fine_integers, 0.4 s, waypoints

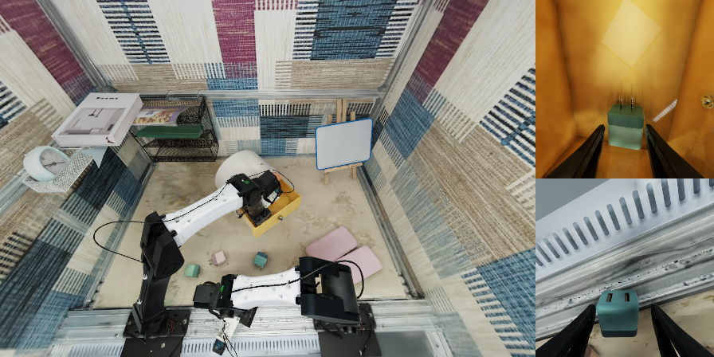R 25 41 18, -8 4 -100, 39 92 1, 73. L 323 -28 125, 22 -7 -97, -78 -61 -13, 51. Camera -42 -62 800, 63 -1 -78, -3 -100 -1
2460,4107,1843,-6074,-29977,-361,7296,32337,-2760,12511,-27619,13701,-3520,5093

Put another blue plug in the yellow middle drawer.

2358,3629,1630,-5931,-30039,-122,3354,30023,-1696,18941,-27794,13835,-3870,4998
